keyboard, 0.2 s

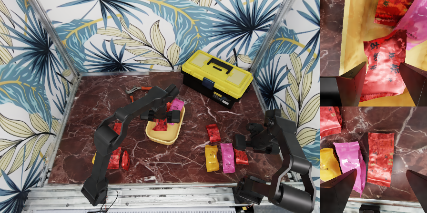R 377 792 288, -14 99 4, 99 15 -9, 75. L -13 804 445, 0 100 9, 99 1 -11, 46. Camera 869, -2 83 55, 100 2 0

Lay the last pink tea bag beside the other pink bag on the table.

R> a26 r36 w5 i4 q2 j2 L> a25 r37 w9 x44
